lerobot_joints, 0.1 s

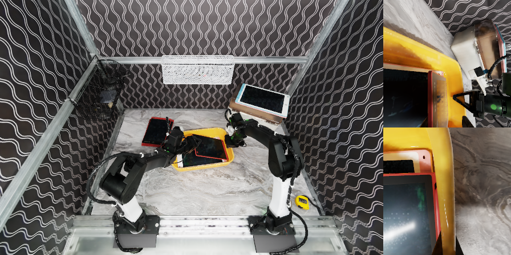R joints 16 118 87 -49 -9 10, 403 -158 48, 13 20 -97, 13 -97 -18, 7. L joints -30 98 48 21 20 -62, 378 30 124, 56 -69 -46, 3 -54 84, 40. Camera -119 58 882, 62 0 -78, 1 -100 0
{"right_j1.pos": 16.3, "right_j2.pos": 117.5, "right_j3.pos": 87.2, "right_j4.pos": -49.0, "right_j5.pos": -8.6, "right_j6.pos": 10.4, "right_grip.pos": 7, "left_j1.pos": -29.8, "left_j2.pos": 97.9, "left_j3.pos": 48.3, "left_j4.pos": 21.2, "left_j5.pos": 19.6, "left_j6.pos": -61.6, "left_grip.pos": 43}

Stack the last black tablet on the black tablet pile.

{"right_j1.pos": 17.0, "right_j2.pos": 117.8, "right_j3.pos": 86.6, "right_j4.pos": -47.8, "right_j5.pos": -9.0, "right_j6.pos": 10.5, "right_grip.pos": 0, "left_j1.pos": -26.1, "left_j2.pos": 99.2, "left_j3.pos": 45.0, "left_j4.pos": 24.0, "left_j5.pos": 23.3, "left_j6.pos": -64.1, "left_grip.pos": 40}
